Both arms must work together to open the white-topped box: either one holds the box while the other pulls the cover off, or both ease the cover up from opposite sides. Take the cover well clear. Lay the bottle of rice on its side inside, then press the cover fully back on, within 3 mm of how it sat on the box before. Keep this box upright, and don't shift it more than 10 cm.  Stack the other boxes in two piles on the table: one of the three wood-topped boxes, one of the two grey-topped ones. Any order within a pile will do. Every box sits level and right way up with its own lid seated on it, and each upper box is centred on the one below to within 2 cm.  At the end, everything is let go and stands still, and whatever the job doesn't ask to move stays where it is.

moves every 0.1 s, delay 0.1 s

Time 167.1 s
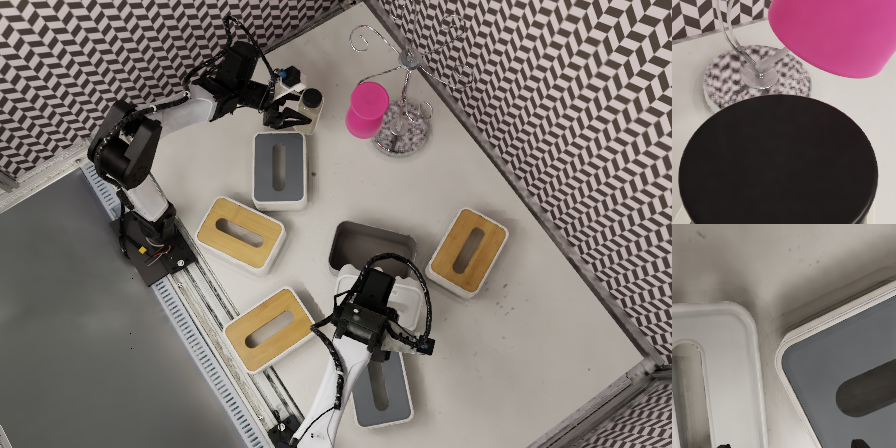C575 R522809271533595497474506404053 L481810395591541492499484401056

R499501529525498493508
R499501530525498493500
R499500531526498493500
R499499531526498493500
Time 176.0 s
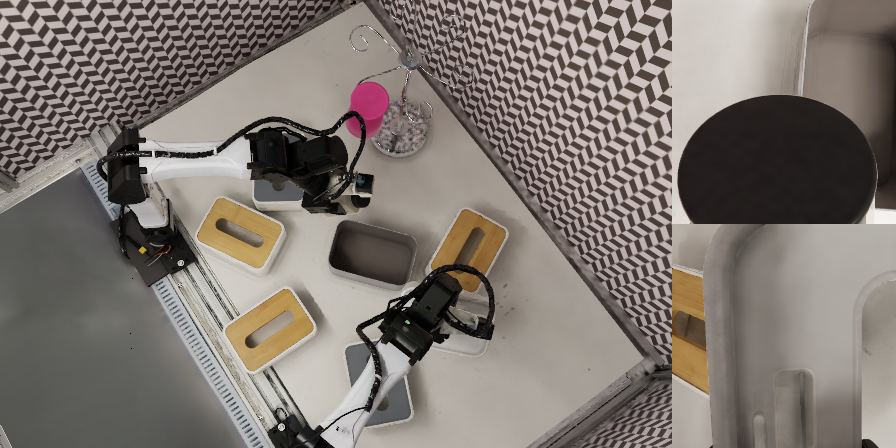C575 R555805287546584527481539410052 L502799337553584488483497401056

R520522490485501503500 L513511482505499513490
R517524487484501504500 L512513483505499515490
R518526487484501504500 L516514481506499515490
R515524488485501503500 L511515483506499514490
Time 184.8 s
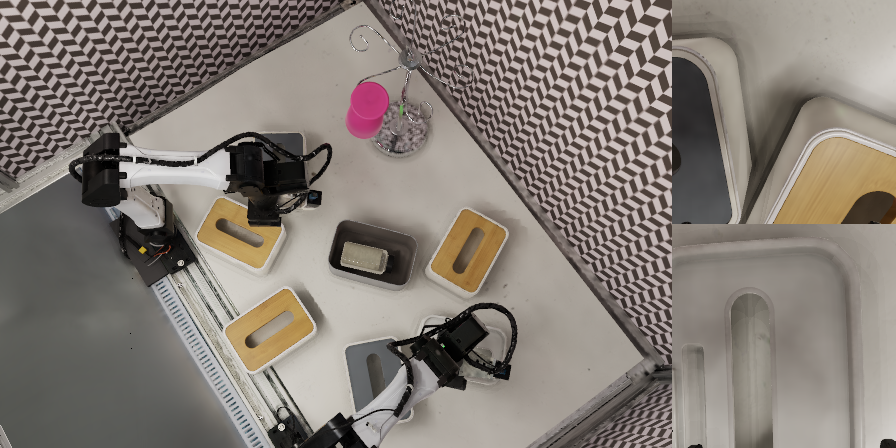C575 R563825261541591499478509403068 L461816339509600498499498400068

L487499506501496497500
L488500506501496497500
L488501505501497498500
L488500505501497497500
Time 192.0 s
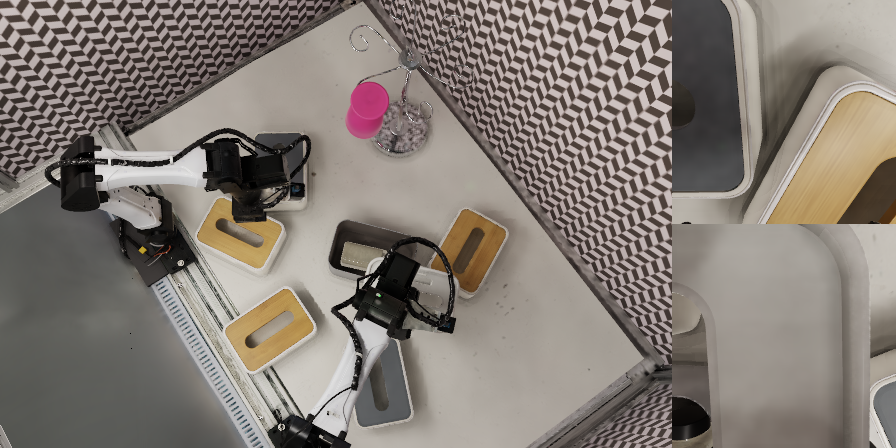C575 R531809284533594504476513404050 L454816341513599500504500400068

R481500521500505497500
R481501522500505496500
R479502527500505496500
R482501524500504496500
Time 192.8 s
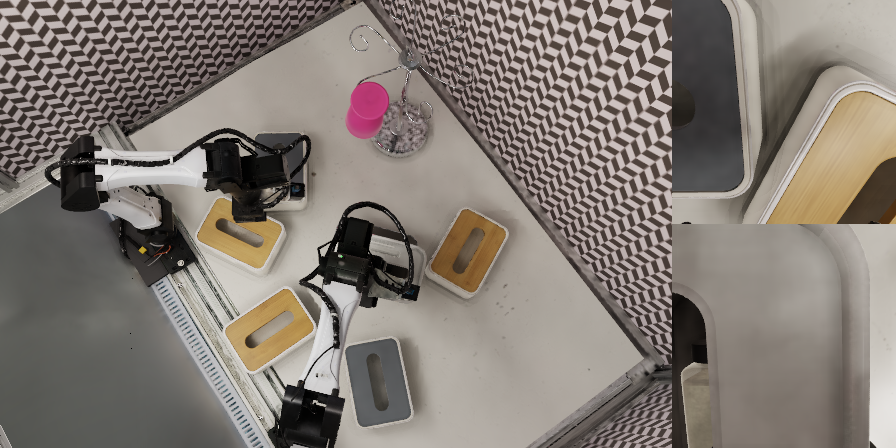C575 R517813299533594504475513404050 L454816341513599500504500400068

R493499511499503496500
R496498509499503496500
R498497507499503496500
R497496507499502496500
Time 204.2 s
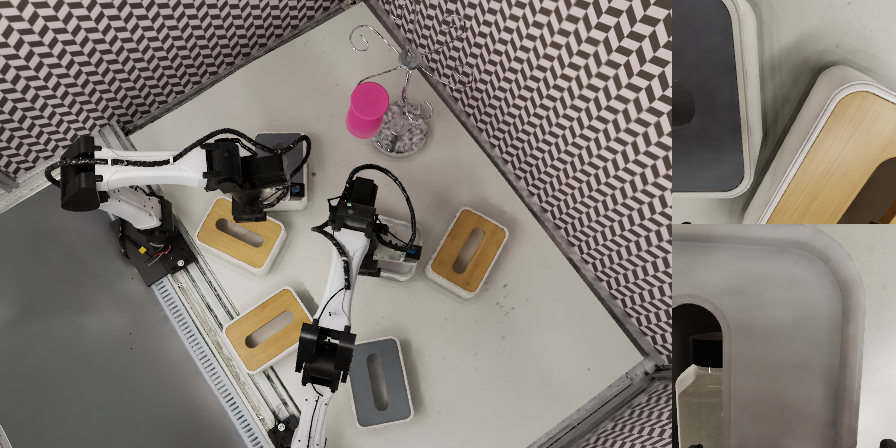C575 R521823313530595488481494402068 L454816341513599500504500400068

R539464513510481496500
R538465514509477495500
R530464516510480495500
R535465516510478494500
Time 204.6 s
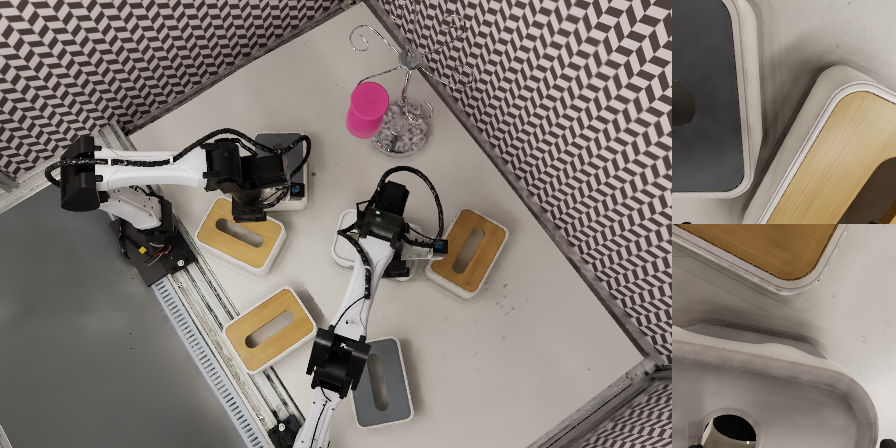C575 R533822313531595493497493400068 L454816341513599500504500400068

R540465516511477493500
R534465516511480493500
R538467515511479492500
R540468515510476492500
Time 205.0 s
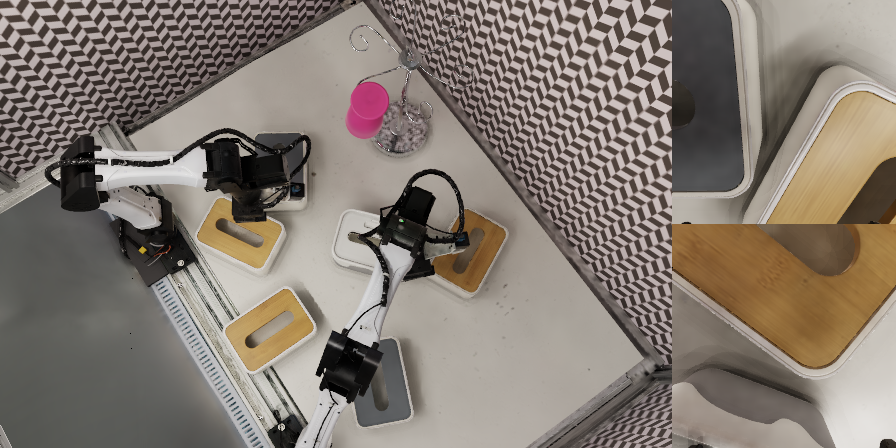C575 R544821314532595499515494401068 L454816341513599500504500400068

R531469515510480493500
R535472513510479492500
R538476514510477492500
R541480515511473491500
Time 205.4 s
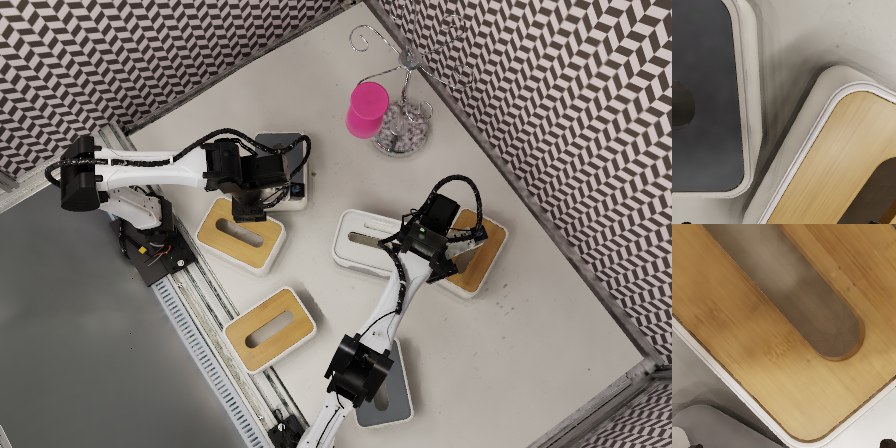C575 R553821314532594507533495406068 L454816341513599500504500400068

R543482515511471491500
R541484514511470490500
R537482517512470490500
R526481518511476491500
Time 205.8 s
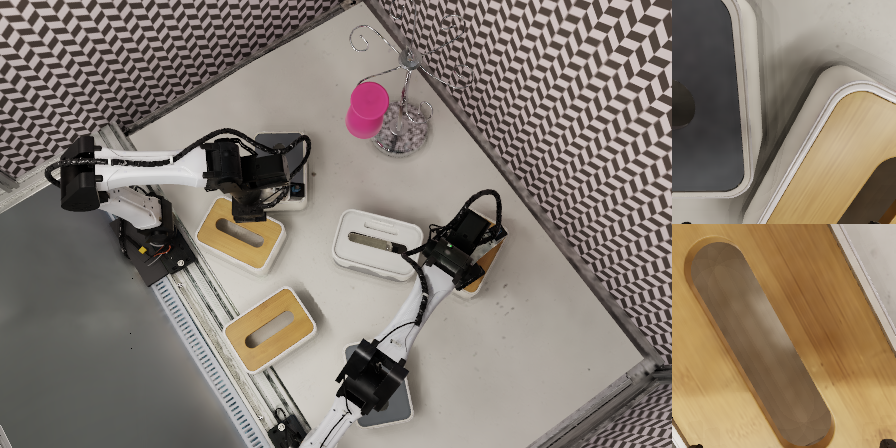C575 R564824313531594515552497414068 L454816341513599500504500400068

R522480518511478491500
R520481516510479491500
R519484514510480492500
R516483512509484492500
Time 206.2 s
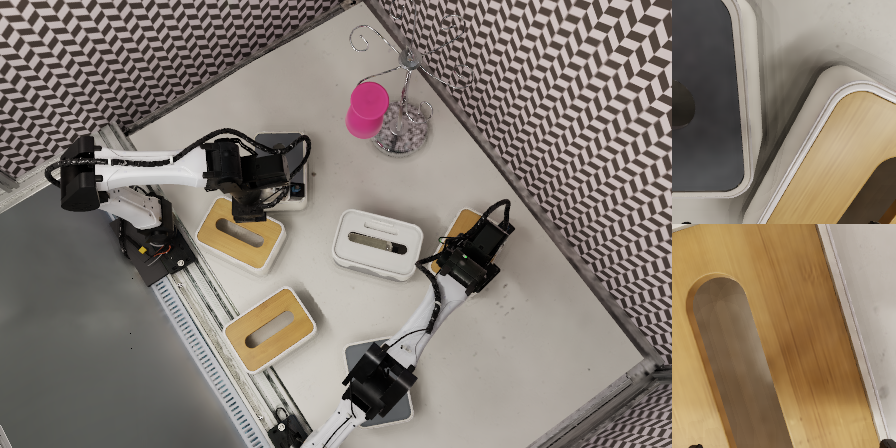C575 R571825314529592526570498428068 L454816341513599500504500400068

R515483510509487493500
R513481511509487493500
R513480511510487493500
R514480509510488493500
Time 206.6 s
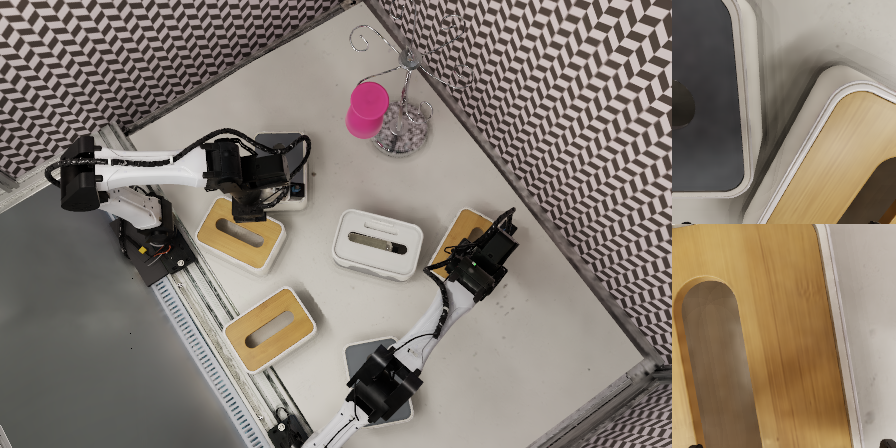C575 R574826313527591531578498437068 L454816341513599500504500400068

R514481508509488493500
R513478510509490493500
R510477512509492493500
R507477513509495494500
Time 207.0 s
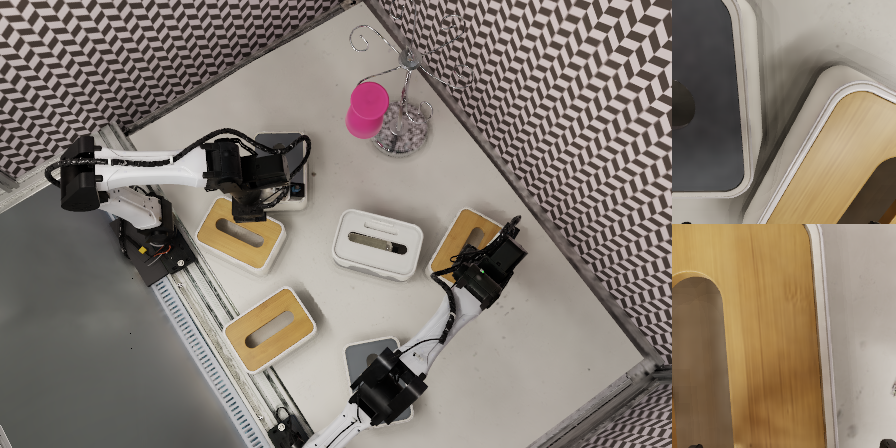C575 R577827312525591534583498444068 L454816341513599500504500400068

R506477513509496494500
R506477512509497494500
R506477512508498495500
R506477510507499495500
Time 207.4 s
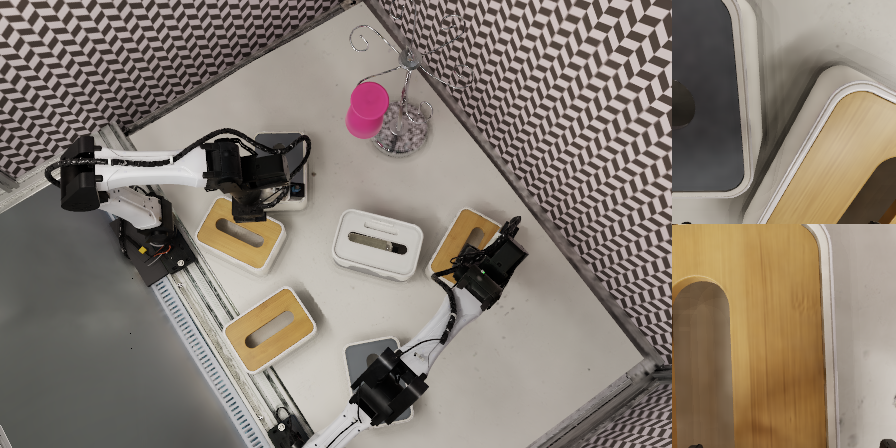C575 R577827313525590536585498447068 L454816341513599500504500400068

R505478508506499495500
R505479506505500496500
R503481504504500497500
R502483502503500498500
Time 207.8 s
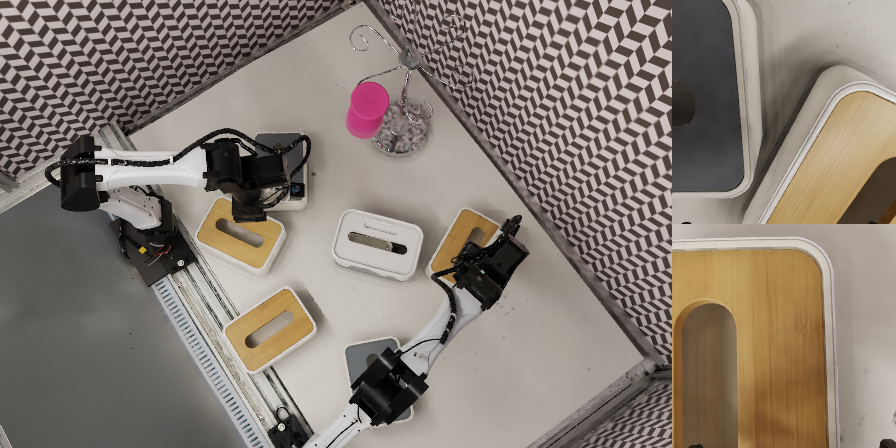C575 R578826315526588540585498448068 L454816341513599500504500400068

R502485501502500498500
R502489500
R501495499
R499502498
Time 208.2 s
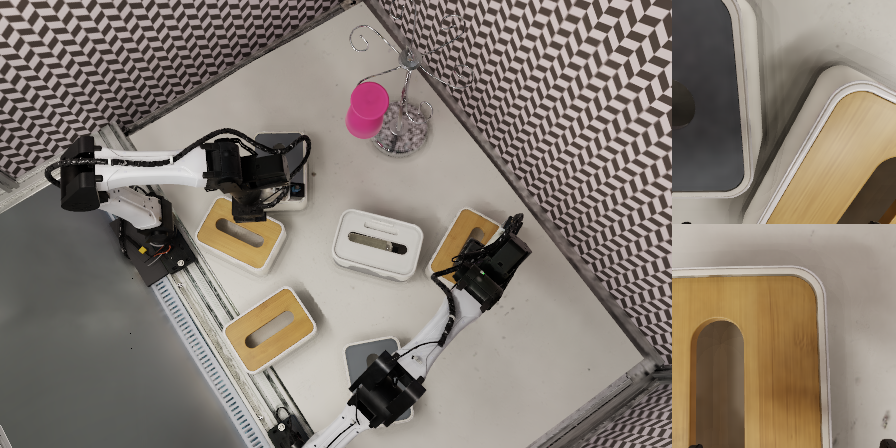C575 R578821316528586542585498448068 L454816341513599500504500400068

R499505498
R499505498
R499505498
R499505498
R499505498
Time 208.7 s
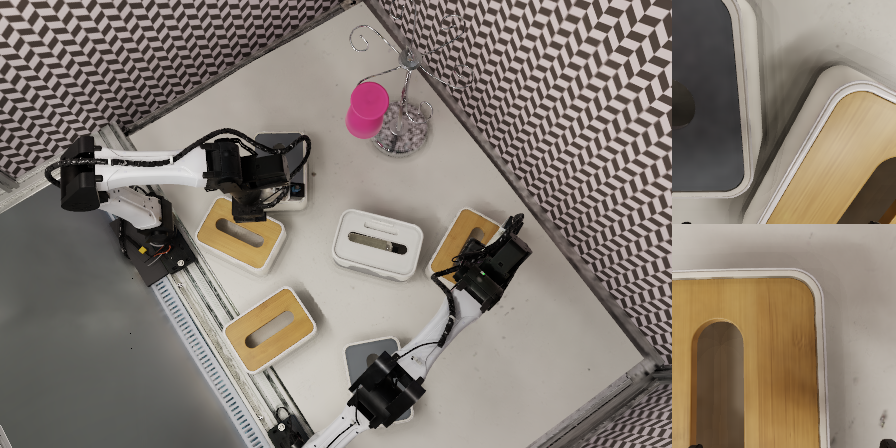C575 R579821316528586543585498448068 L454816341513599500504500400068

R499504499
R500504499
R500504499
R500503500
R500503500
R500513502499501501500
R501522504498501502500
R501523504497501502500
R501529505497501503500
R502530505497501503500
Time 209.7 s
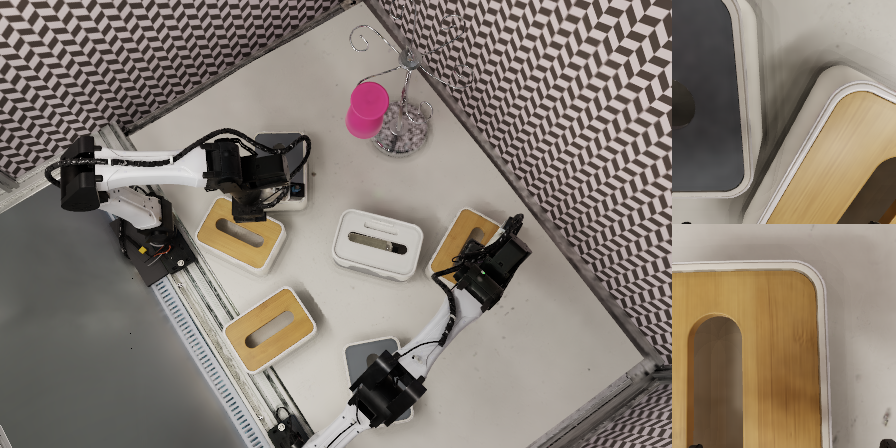C575 R578822315527587542585498448068 L454816341513599500504500400068

R502529505497501503500
R502525505497501502500
R501519504
R500518503
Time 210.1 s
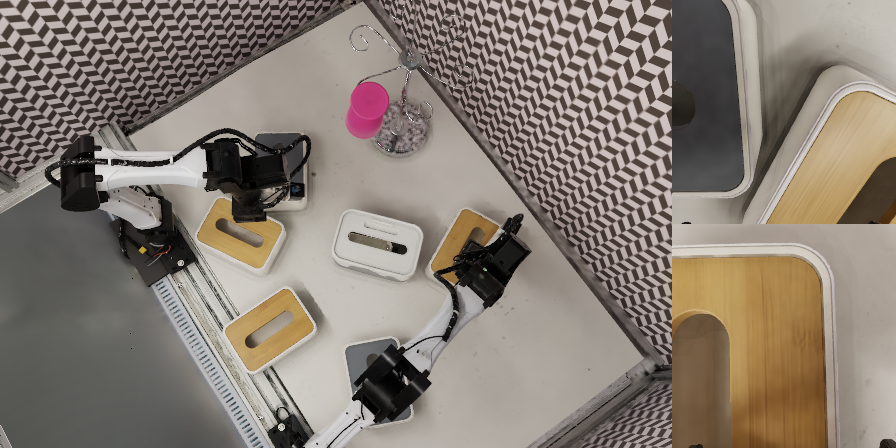C575 R579828316525588539585499448068 L454816341513599500504500400068

R500518503498501502500
R500521503498501502500
R501524503498501502500
R500523503498501503500
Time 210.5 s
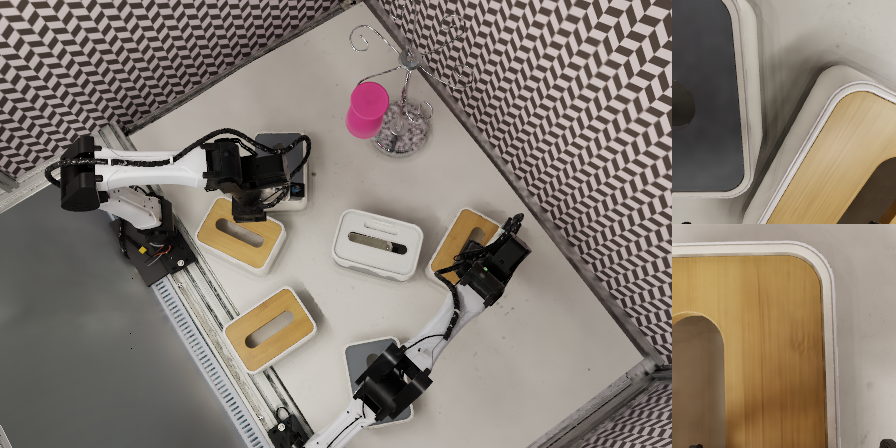C575 R579830316525589539585499448068 L454816341513599500504500400068

R500520503
R500516504
R499513504
R499512503
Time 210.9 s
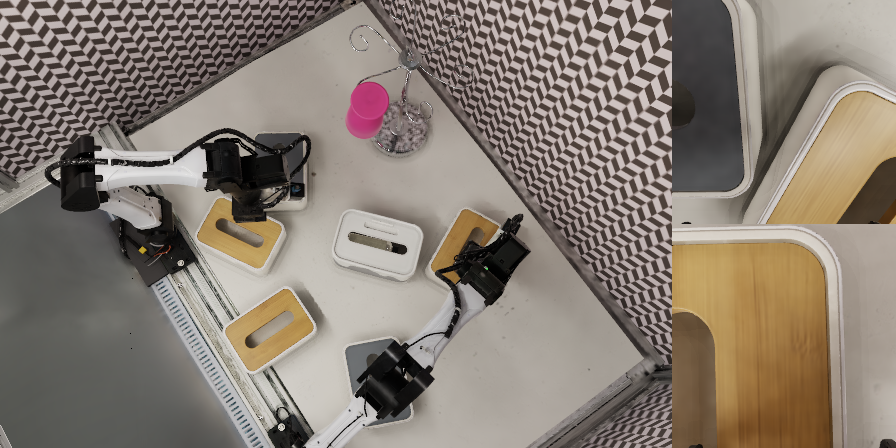C575 R579832316524589538585499448068 L454816341513599500504500400068

R498513503
R498514503
R499512502499501501460
R500508502499501501460
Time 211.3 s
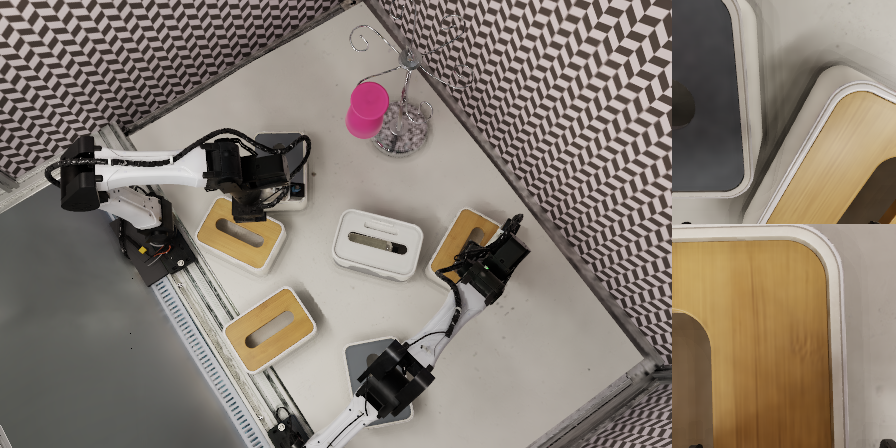C575 R579834316523590537585500448060 L454816341513599500504500400068

R500502502500501500460
R500501501500500499460
R500501501500500499460
R500501501500500499460
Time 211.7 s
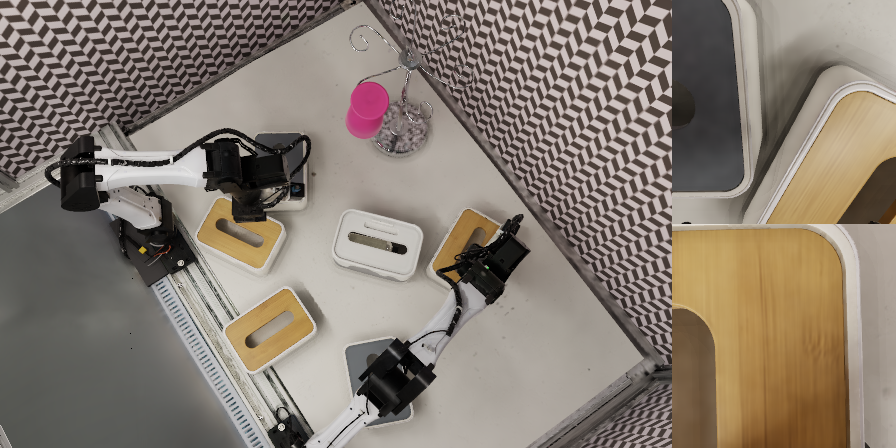C575 R579835316523590537585500447046 L454816341513599500504500400068

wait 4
R499486501502500498490 L495499513498495499500
R499471501504500496490 L490499527497491499500
R499466501505500495490 L488499528496491499500
R497452501506499494490 L487498526496492499500
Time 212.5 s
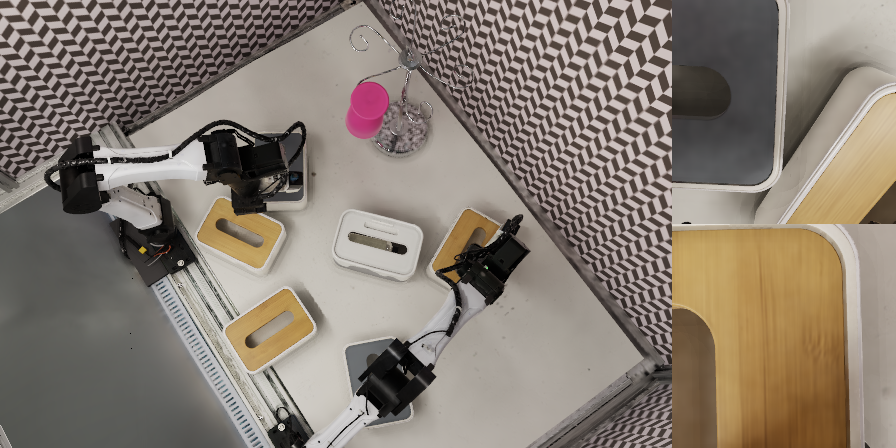C575 R579835316523590537585500447046 L453816348514599501513499401068

R496438501507498493490 L486498524495493498500
R495426500509498491490 L485498529495491497500
R496428499509498492490 L489498520496495497500
R491426498509496492490 L489498519496496497500
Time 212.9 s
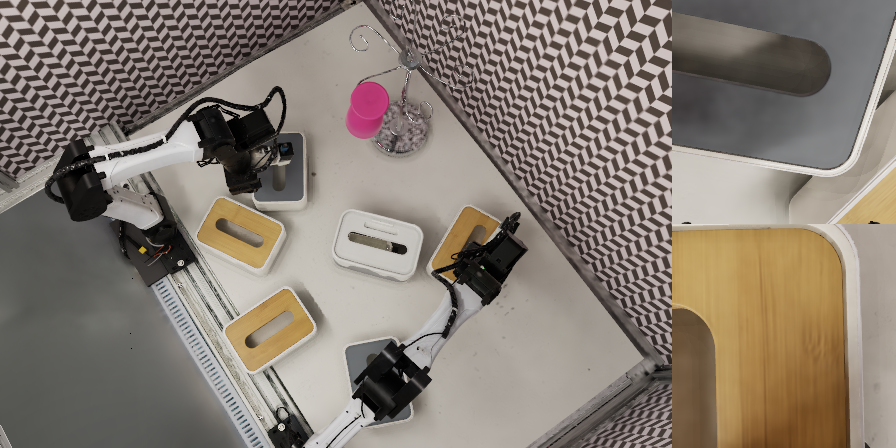C575 R579828317527588539585498447046 L448815358515599499527495404068

R486428498508494493490 L487498520496495497500
R480430497507493493490 L483499528496491497500
R481439497506493495490 L489499520497494498500
R473442499504490495490 L488499518496495497500
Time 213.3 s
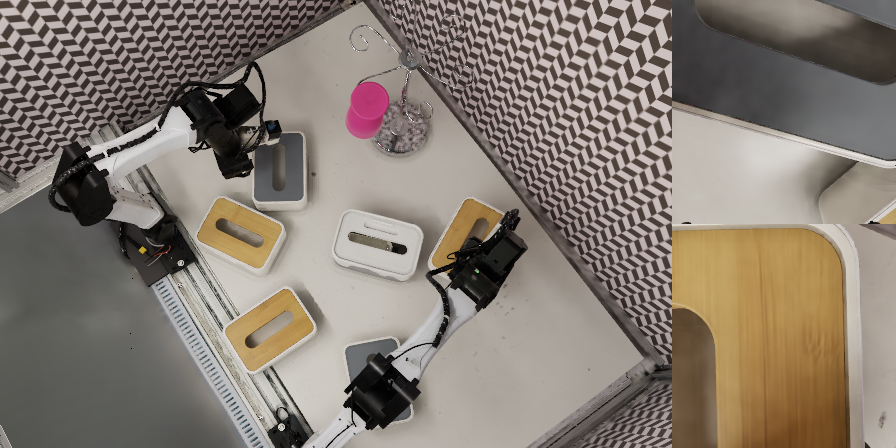C575 R577817317531584544585496448046 L444815366517599498536492407068

R467445500503487496490 L486499520496494497500
R459444501502484497490 L480499528496490497500
R466449500503486497490 L488498519497494497500
R463452502503484498490 L491498514497497497500
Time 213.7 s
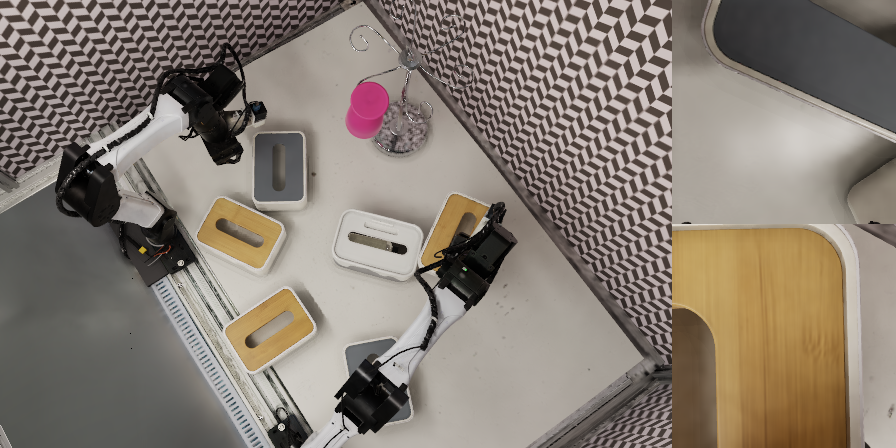C575 R568808319528584546590493457046 L436816375518598498549489413068

R460455504503482498490 L491498511497498497500
R458458505502481499490 L489498512497496497500
R452459508502479499490 L490498511498497497500
R450460510502478500490 L493497509498498497500
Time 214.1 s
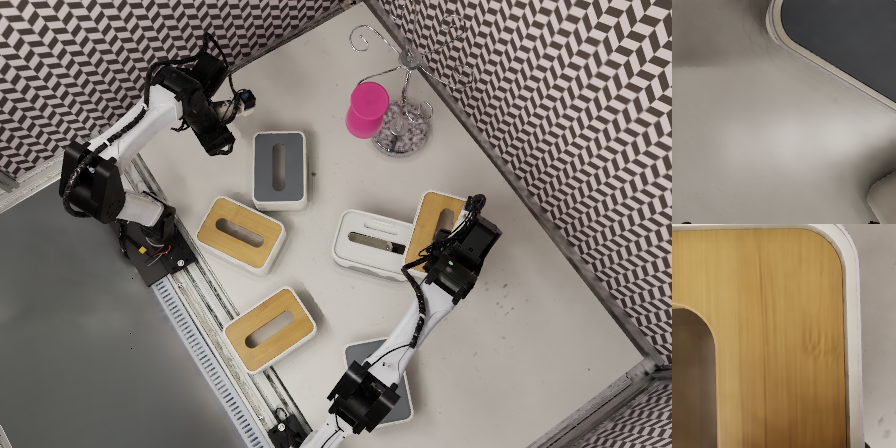C575 R560807320522586546595493468046 L432816379519598497554487417068

R455463508502480500490 L496497508499499497500
R454466507502480500490 L498497506499499497500
R453472507501479501490 L499498505
R455476506500480502490 L500497504499500497500
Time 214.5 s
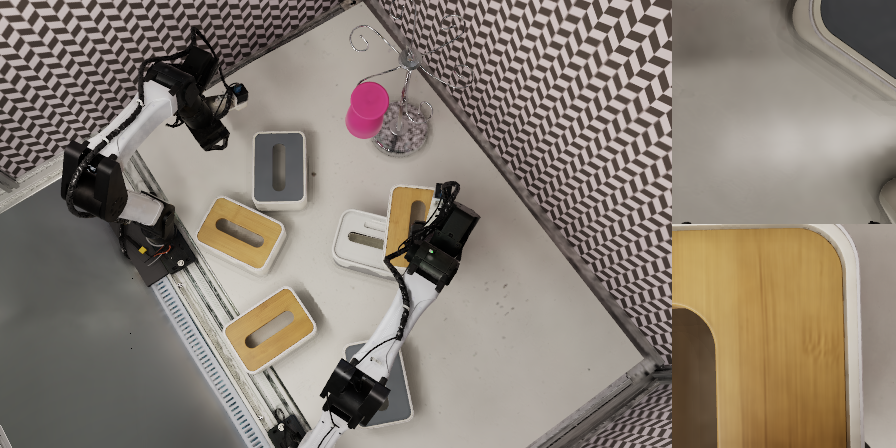C575 R546805326512588547599493488046 L429816381520598497558486420068

R453476508500479502490 L502497503
R452481509500479503490 L504497502
R453490508499479504490 L504497501
R451497507497479504490 L504497501
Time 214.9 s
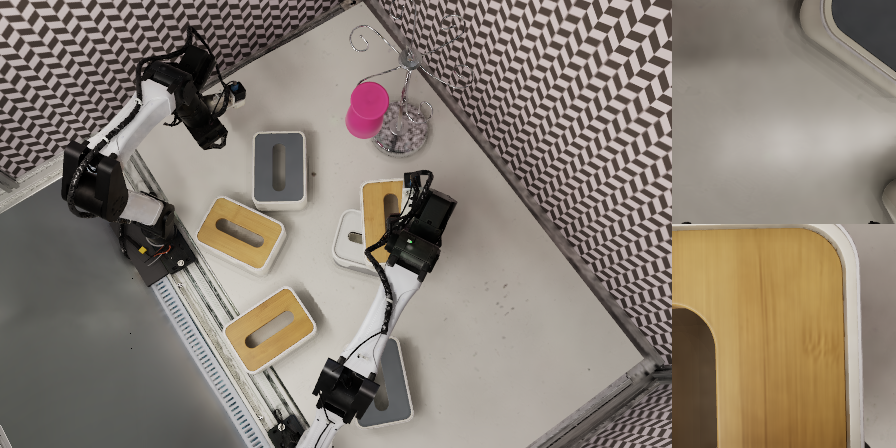C575 R535801329506588548600492504046 L428816382521598497558485420068

R450498506497479504490 L504497501
R450495507498479504490 L504498501
R449492506499479504490 L502499500
R449491506500480504490
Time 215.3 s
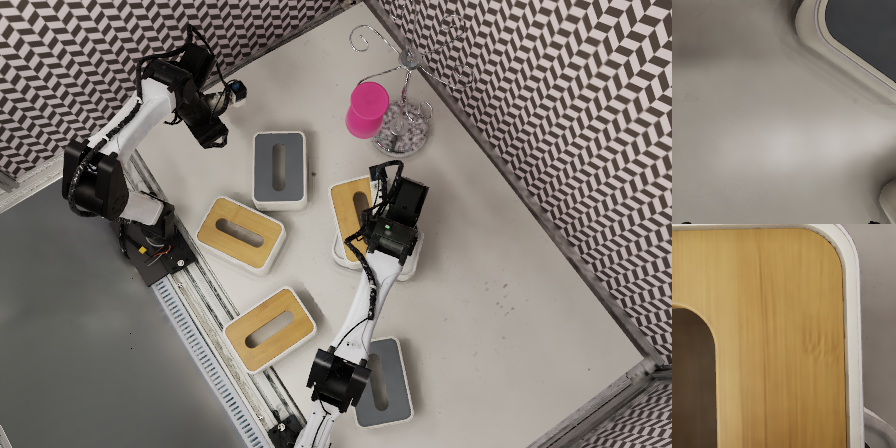C575 R519804334495590543597494525046 L429816382522597497557484420068

R449492504500480505490
R462491501500484505490
R462491501500484505490
R460492500500484504490
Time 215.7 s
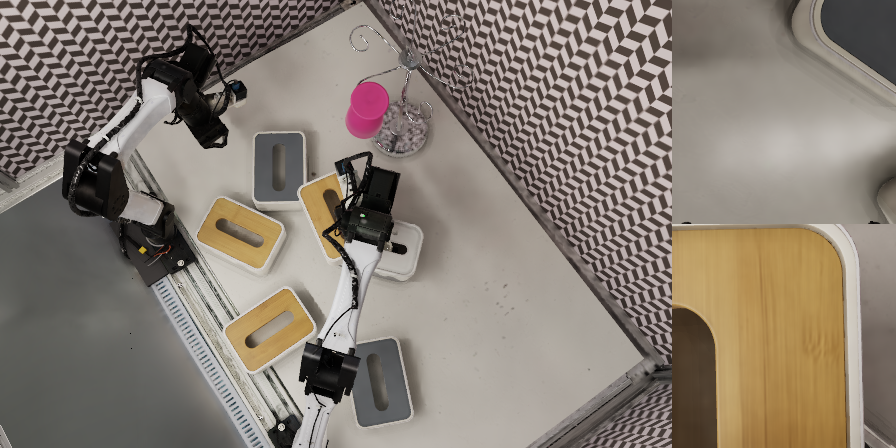C575 R506805337488590541592495540046 L429816382523597496557484419068

R454493501500482504490
R459492499500485504490
R458492499500484505490
R458493497500484505490
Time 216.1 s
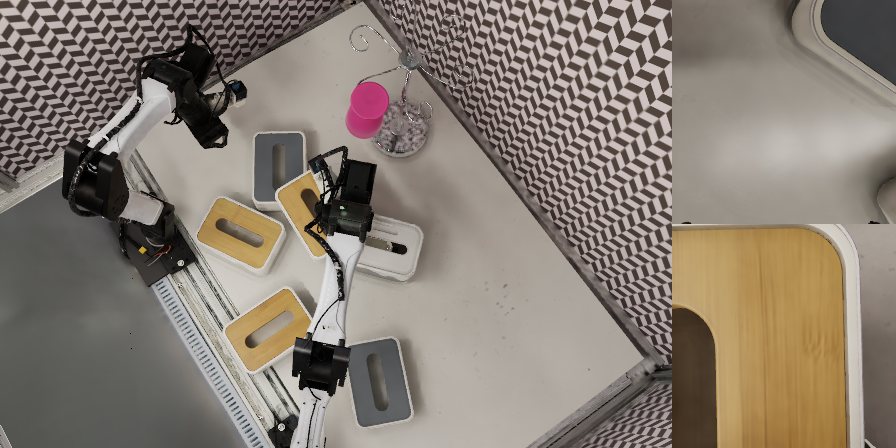C575 R494807340482591538585495553046 L429816382523597496557484419068

R455493498500483505490
R461492496500485505490
R458493496500485505490
R458493494500484505490
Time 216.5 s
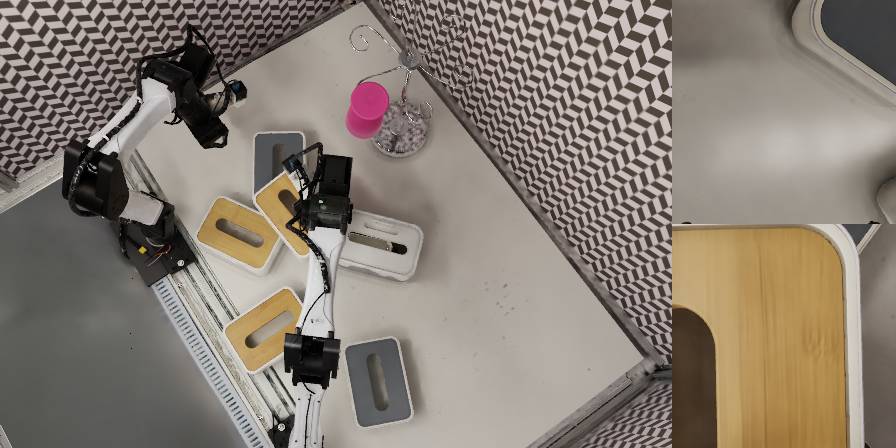C575 R482809342477591535577495564046 L429816382523597496557484419068

R454494495501483505490
R462493494500485505490
R460493493500485505490
R459493493501485505490
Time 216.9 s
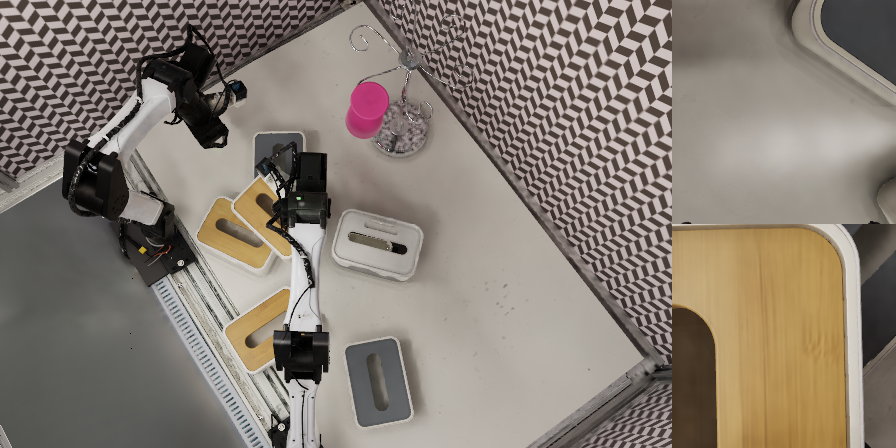C575 R470811342472591532568495573046 L429816382523597496557484419068

R457494492501484505490
R462493492501486506490
R465495492501487506490
R472494493501489506490
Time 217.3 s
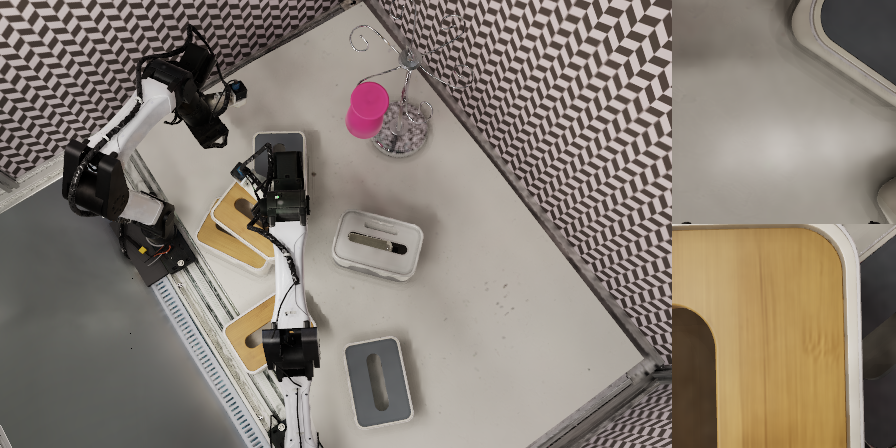C575 R459813342468590529558495581046 L429816382523597496557484419068

R476494493501490505490
R477495492500490505490
R479497492499491505490
R481497492498492505490
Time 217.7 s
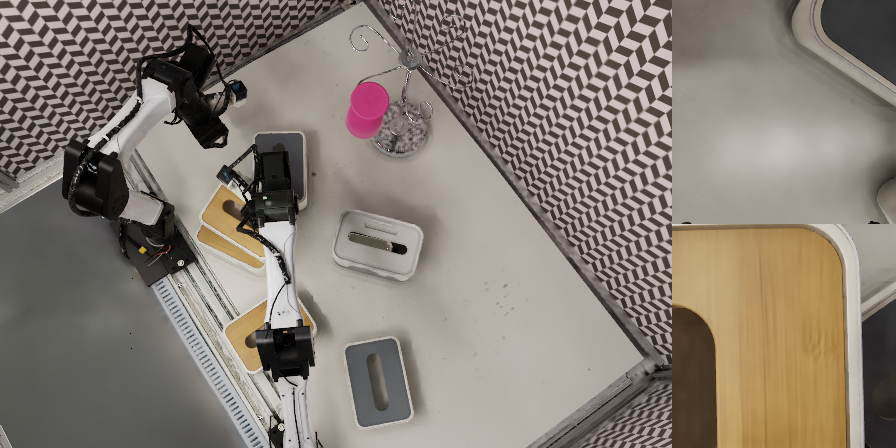C575 R453813342466590528553493585046 L429816382523597496557484419068

R484495492499493505490
R485491493500493505490
R485488493500493505490
R485488493500493505490
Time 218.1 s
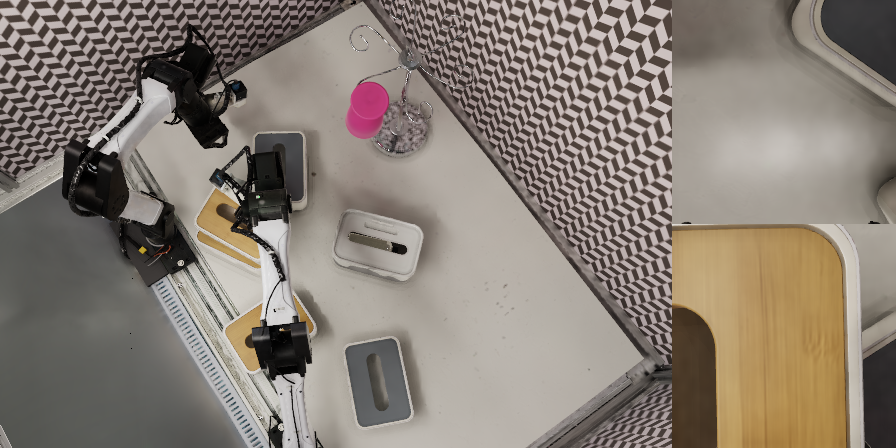C575 R449816341465590526549494587046 L429816382523597496557484419068

R487488493500494506490
R490488492499495506490
R493487492499496505490
R494488492499496505490
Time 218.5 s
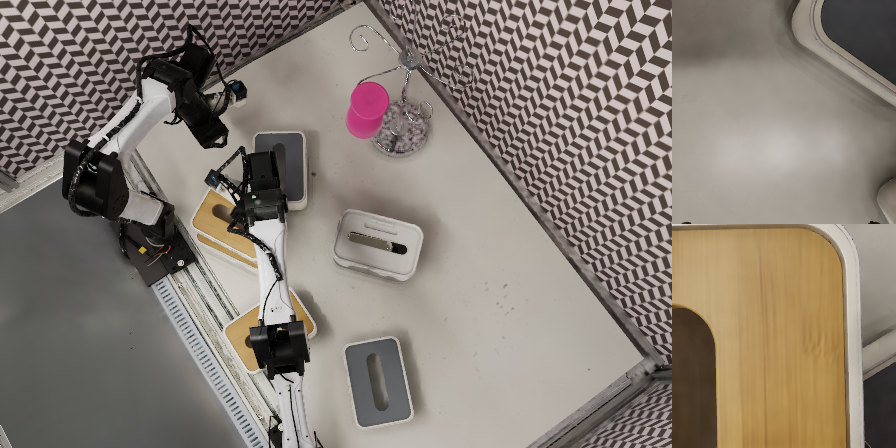C575 R447816341464590526547494588046 L429816382523597496557484419068

R495488492499496505490
R494488492499496505490
R495488493499497504490
R497489494499498503490
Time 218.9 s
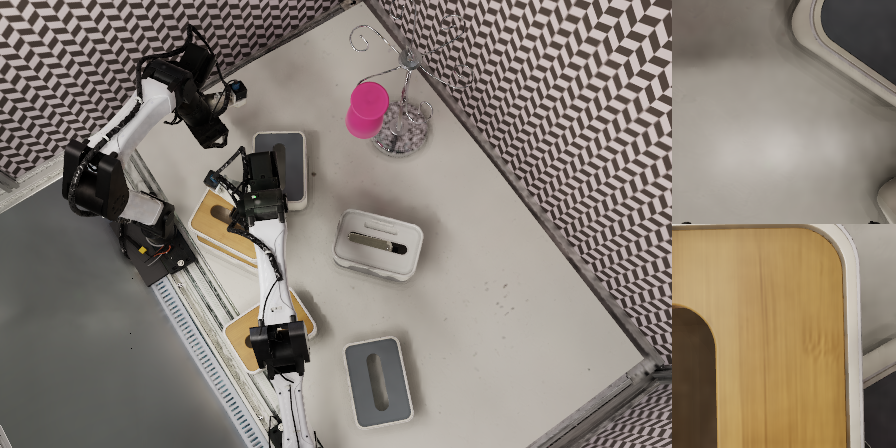C575 R446815341462589525545495589046 L429816382523597496557484419068

R499492496
R500497497
R502499498
R502499500
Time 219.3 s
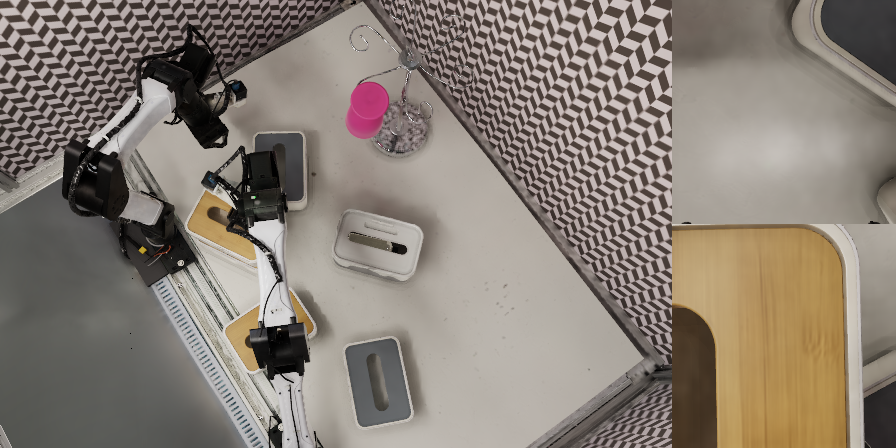C575 R445813339459588523544497590046 L429816382523597496557484419068

R502499501
R501499502
R501499502
R501499502
hold
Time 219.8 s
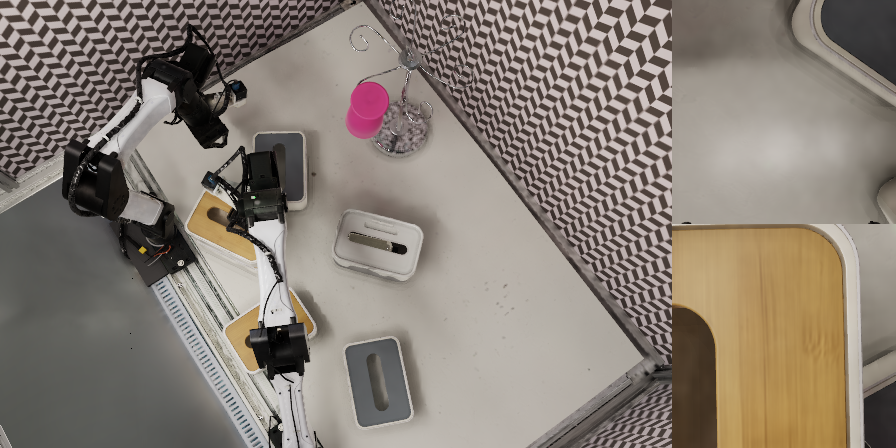C575 R445813339459588523544497590046 L429816382523597496557484419068

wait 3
R501506499499501500490
R501511498498501500490
R501513497
R501512498498500500490
R500508499499500500490
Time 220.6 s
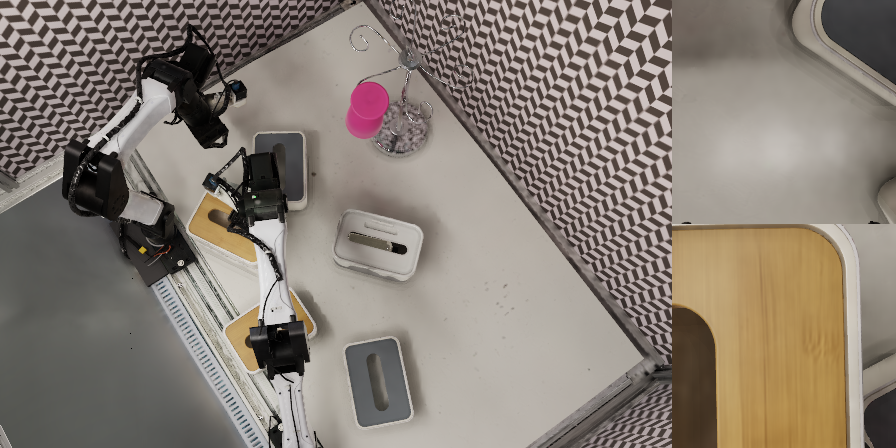C575 R445816339459589521544499590046 L429816382523597496557484419068

R500506500499500500490
R500507500
R500510499
R500513500497500500490
R500514499497500499490
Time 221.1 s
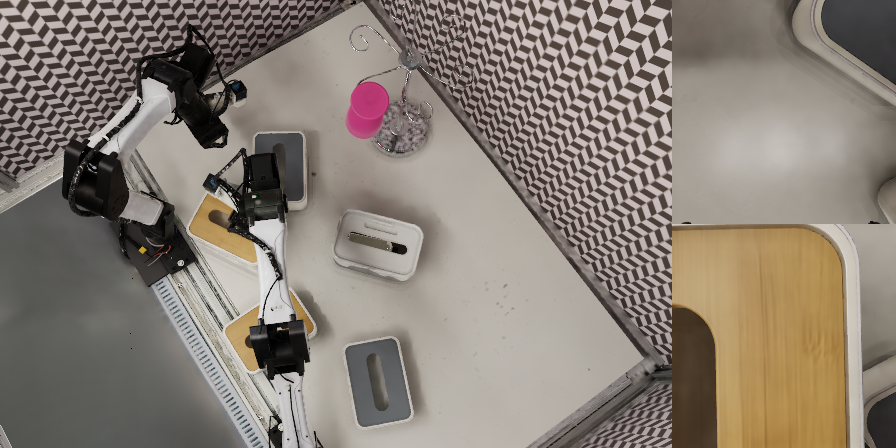C575 R445817338459589521544499590046 L429816382523597496557484419068

R500513499497500499490
R500511498497500500490
R501510499
R501509499
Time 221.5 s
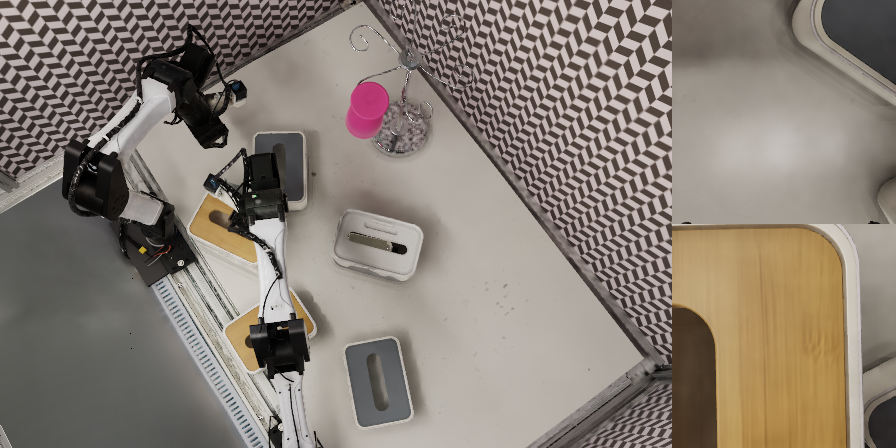C575 R445818339459589520544499590046 L429816382523597496557484419068

R500509498497500500524
R500508498498500500524
R500505499498500500522
R501504499
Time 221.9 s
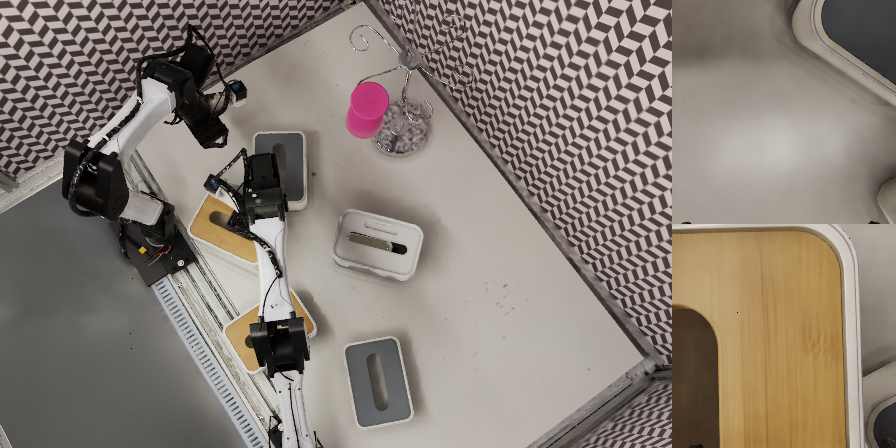C575 R445819339459589519544501590068 L429816382523597496557484419068

R501504499
R501505498
R501505498
R501504498
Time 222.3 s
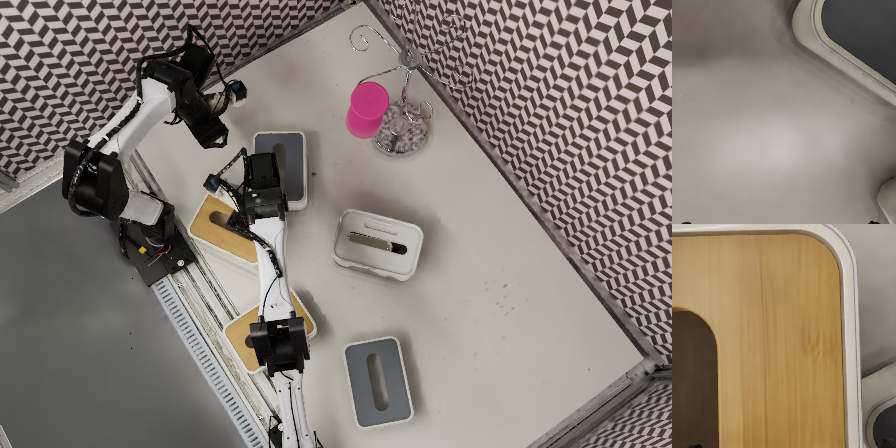C575 R445819339459589519544501590069 L429816382523597496557484419068

R501502499
hold
hold
hold
